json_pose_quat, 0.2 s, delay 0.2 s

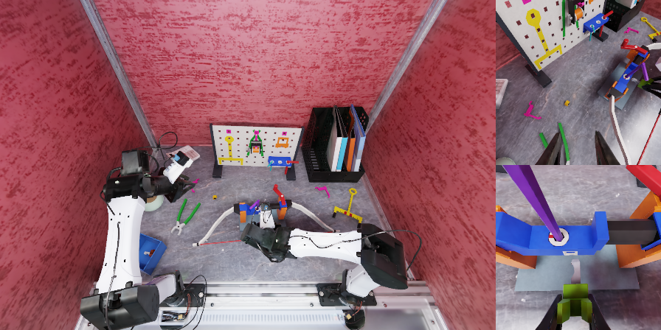R 228 -17 91, 72 4 -69, 9 -100 4, 23. L 290 254 296, 54 -56 -63, -72 -69 0, 35. Camera -111 64 879, 63 -2 -77, -1 -100 2
{"right": {"position": [0.228, -0.017, 0.091], "rotation": [0.000, -0.919, -0.048, -0.391], "gripper": 0.023}, "left": {"position": [0.290, 0.254, 0.296], "rotation": [0.166, 0.832, -0.353, 0.394], "gripper": 0.035}}

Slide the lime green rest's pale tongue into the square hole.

{"right": {"position": [0.226, -0.013, 0.093], "rotation": [0.017, -0.917, -0.040, -0.396], "gripper": 0.000}, "left": {"gripper": 0.034}}
